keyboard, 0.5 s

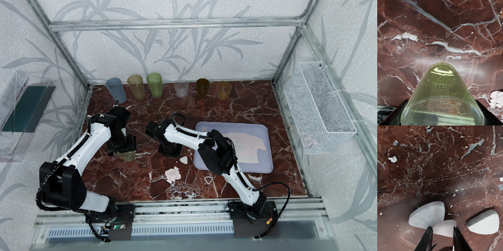R -84 939 385, 7 100 -5, 97 -8 -25, 25. L -286 841 366, 0 100 -1, 97 0 24, 72. Camera 963, -1 86 51, 100 1 0

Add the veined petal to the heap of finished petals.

R> d4 r5 s67 q27 x10 L> x20
